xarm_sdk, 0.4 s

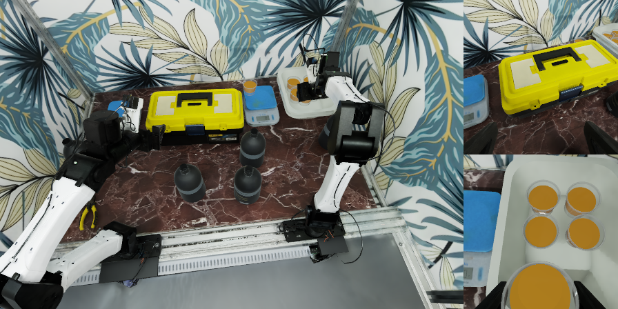R 490 -381 140, 60 4 -80, 6 -100 0, 63. L 289 184 279, 82 -33 -47, -38 -93 0, 86. Camera -181 -28 852, 51 -4 -86, -10 -99 -2
right.set_servo_cartesian([489.7, -381.5, 140.4, 179.8, -37.2, 3.8])
right.set_gripper_position(600)
left.set_servo_cartesian([289.2, 184.5, 278.9, -179.8, -62.1, -22.4])
left.set_gripper_position(815)

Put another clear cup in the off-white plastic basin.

right.set_servo_cartesian([498.7, -381.2, 97.0, 180.0, -36.4, 3.9])
right.set_gripper_position(554)
left.set_servo_cartesian([289.3, 184.7, 279.1, -179.8, -62.2, -22.4])
left.set_gripper_position(814)
